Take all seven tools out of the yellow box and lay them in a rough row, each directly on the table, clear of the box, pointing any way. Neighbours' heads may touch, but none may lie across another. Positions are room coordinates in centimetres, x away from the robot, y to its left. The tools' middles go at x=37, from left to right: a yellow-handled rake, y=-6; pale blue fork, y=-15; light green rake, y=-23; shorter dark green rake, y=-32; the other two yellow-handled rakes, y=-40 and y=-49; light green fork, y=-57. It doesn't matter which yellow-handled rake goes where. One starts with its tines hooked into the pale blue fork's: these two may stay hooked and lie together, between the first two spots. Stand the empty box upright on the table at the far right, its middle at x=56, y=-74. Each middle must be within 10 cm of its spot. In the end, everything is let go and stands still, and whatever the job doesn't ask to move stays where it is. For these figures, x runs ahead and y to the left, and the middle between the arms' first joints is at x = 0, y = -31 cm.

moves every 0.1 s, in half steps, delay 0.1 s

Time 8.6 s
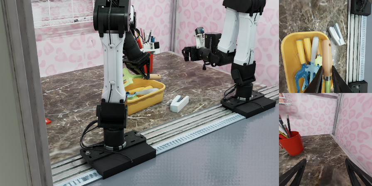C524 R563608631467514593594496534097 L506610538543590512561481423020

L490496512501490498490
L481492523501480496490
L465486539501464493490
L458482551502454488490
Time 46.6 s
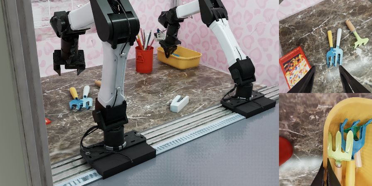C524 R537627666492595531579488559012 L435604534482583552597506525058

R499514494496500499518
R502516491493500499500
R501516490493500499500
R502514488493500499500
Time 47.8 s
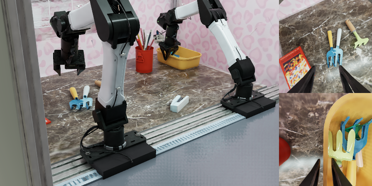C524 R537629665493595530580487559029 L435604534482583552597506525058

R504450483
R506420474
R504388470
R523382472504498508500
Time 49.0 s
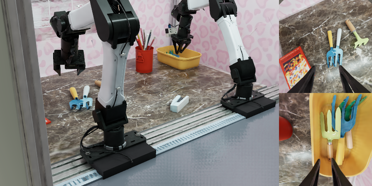C524 R552619658488598517578499562029 L435604534482583552597506525058

R525470495502492507500
R520470491502492507500
R522470489501494506500
R523472488501494506500
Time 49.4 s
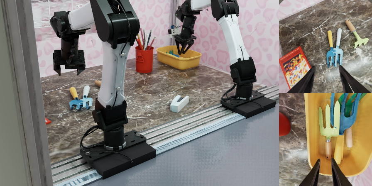C524 R555619658485598514577502564029 L435604534482583552597506525058

R519472490502494504500
R520472488502494504500
R519472490502494504500
R517472488502496504500
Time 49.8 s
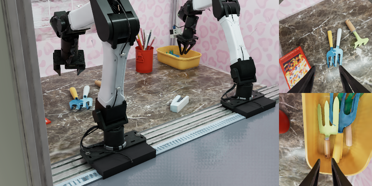C524 R557620658485598513576504565029 L435604534482583552597506525058

R515472492503496505500
R510472491505496504500
R506470492505496504500
R505470494505498504500
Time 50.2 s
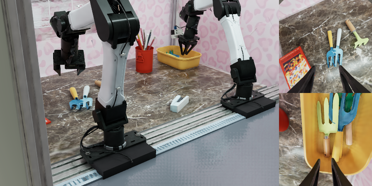C524 R558620657484598511576505565029 L435604534482583552597506525058

R505468494505498504500
R505472494
R505484497
R503498497
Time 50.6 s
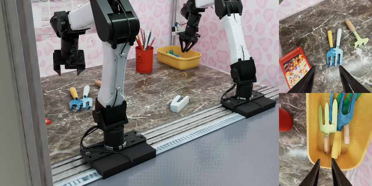C524 R559615657482597514575504566029 L435604534482583552597506525058

R503508497
R500508497
R500508500
R500506500
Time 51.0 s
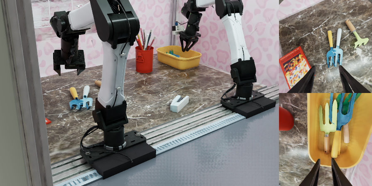C524 R559615657482597514575505566029 L435604534482583552597506525058

R500506500
R500506500
R500506500
R500506500
R500506500
R491524511
R482544522500498500500
R476562532
R472570539501496498500
R469562537
R468552538509498502500
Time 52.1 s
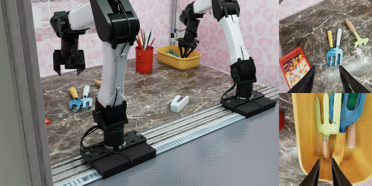C524 R558627659484598509575506566029 L435604534482583552597506525058

R470542533510498503500
R474540528510498503500
R478538521507498501500
R483536514
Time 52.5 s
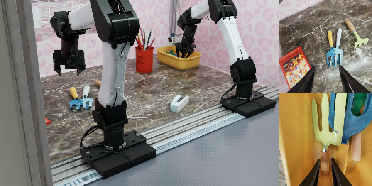C524 R555632662482598512574505567029 L435604534482583552597506525058

R487528510
R491520508
R495516506
R493516505
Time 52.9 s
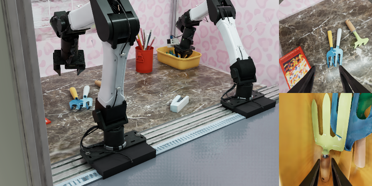C524 R554634663481597513574505567029 L435604534482583552597506525058

R495516503
R495516503
R497514503500500497471
R499510502500502497471
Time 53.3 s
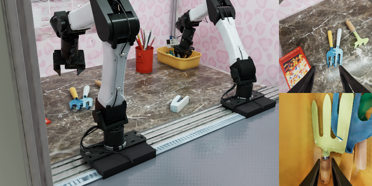C524 R553635663481597513573505568021 L435604534482583552597506525058

R502506501498502499481
R500504500500502500481
R500504500500502500481
R497482497
R495458496
R494428495
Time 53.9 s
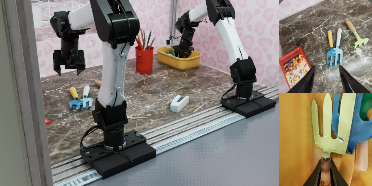C524 R553635663482597513574505567021 L435604534482583552597506525058

R495400496
R498388499
R505388497
R509398492
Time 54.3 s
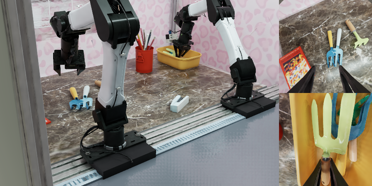C524 R552625665483598513575504567021 L435604534482583552597506525058

R512406489
R512422489
R513432490
R511444493
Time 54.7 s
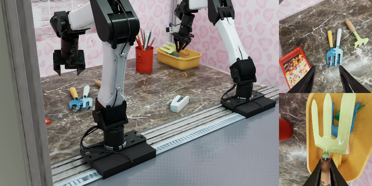C524 R552618664483598513575505566021 L435604534482583552597506525058

R509454495
R508460496
R508462499
R507462501
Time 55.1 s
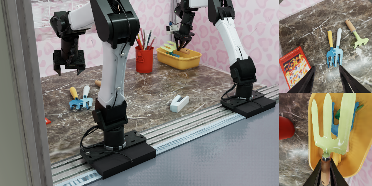C524 R553616663483598511575505566021 L435604534482583552597506525058

R507462501506498502490
R504462501506498502490
R503466503506498502490
R503468503506498502490
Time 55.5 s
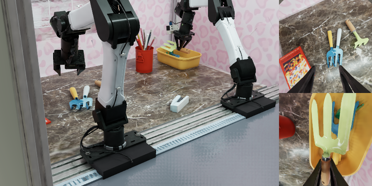C524 R553615663484598511574505567021 L435604534482583552597506525058

R502474501505498504490
R502482501
R499492502
hold
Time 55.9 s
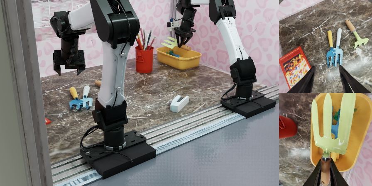C524 R554611663483598513574504567021 L435604534482583552597506525058

R496506499
R496506499
R496506499
R497506500
